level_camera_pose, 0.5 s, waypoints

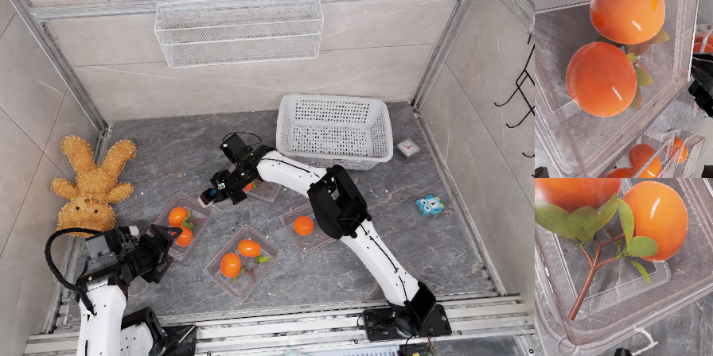R -178 843 476, -70 68 -22, -58 -36 73, 0. L -258 791 318, 45 65 62, 38 -76 52, 88. Camera 889, -2 83 55, 100 2 0
R456711369430568478442464573000 L435698330545565562538424552088

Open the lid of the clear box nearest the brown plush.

R455709369430567478442464573000
